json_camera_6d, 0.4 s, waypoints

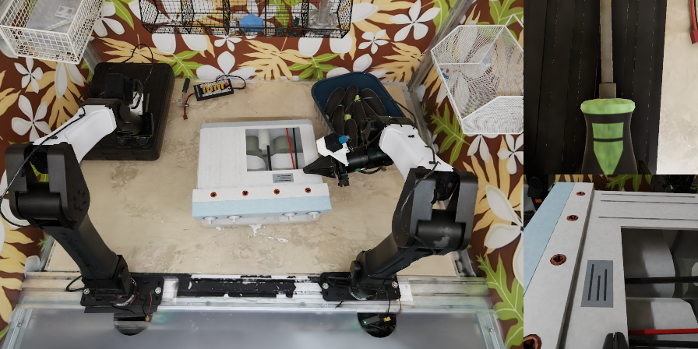R 118 -11 751, -93 21 29, -6 -88 47, 0. L -358 -135 913, -4 3 100, 100 -6 5, 31. Camera 834, 1 -48 -88
{"right": {"position": [0.118, -0.011, 0.751], "rotation": [-0.354, -0.426, -0.833, -0.056, -0.879, 0.473], "gripper": 0.000}, "left": {"position": [-0.358, -0.135, 0.913], "rotation": [-0.057, -0.998, 0.026, 0.997, -0.056, 0.046], "gripper": 0.031}}

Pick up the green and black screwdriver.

{"right": {"position": [0.122, 0.000, 0.766], "rotation": [-0.422, -0.406, -0.811, -0.073, -0.876, 0.477], "gripper": 0.000}, "left": {"position": [-0.354, -0.138, 0.873], "rotation": [-0.057, -0.998, 0.031, 0.997, -0.056, 0.048], "gripper": 0.000}}
